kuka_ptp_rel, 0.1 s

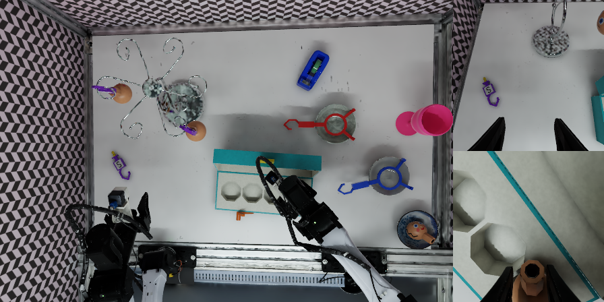R joints 39 86 54 -39 -6 -10, 232 -91 61, 16 26 -95, 77 -64 -5, 34. L joints 10 43 52 -53 7 7, 234 327 221, 71 0 -71, 0 -100 0, 48. Camera 377 -4 1071, -2 10 -99, -1 -100 -10

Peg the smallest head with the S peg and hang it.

R: PTP_REL {A1 0.18, A2 -0.01, A3 0.01, A4 0.14, A5 -0.05, A6 0.04}
R: GRIP(28.1)
L: GRIP(48.6)
